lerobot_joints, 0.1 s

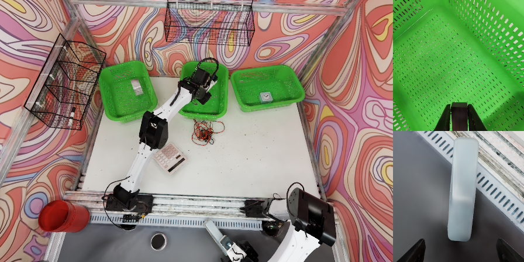R joints 153 94 57 -65 29 111, -166 -128 76, 37 35 -86, 70 -72 0, 80. L joints -30 149 140 -46 0 15, 552 -7 89, 50 -27 -82, -66 -74 -15, 18. Camera -117 13 963, 46 1 -89, 4 -100 1
{"right_j1.pos": 153.0, "right_j2.pos": 93.7, "right_j3.pos": 57.3, "right_j4.pos": -64.7, "right_j5.pos": 28.7, "right_j6.pos": 111.3, "right_grip.pos": 88, "left_j1.pos": -30.1, "left_j2.pos": 149.0, "left_j3.pos": 139.7, "left_j4.pos": -46.2, "left_j5.pos": 0.2, "left_j6.pos": 15.4, "left_grip.pos": 19}

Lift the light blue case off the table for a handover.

{"right_j1.pos": 153.2, "right_j2.pos": 93.8, "right_j3.pos": 57.6, "right_j4.pos": -64.9, "right_j5.pos": 28.8, "right_j6.pos": 111.2, "right_grip.pos": 88, "left_j1.pos": -30.1, "left_j2.pos": 149.4, "left_j3.pos": 139.9, "left_j4.pos": -47.0, "left_j5.pos": -0.2, "left_j6.pos": 15.0, "left_grip.pos": 0}
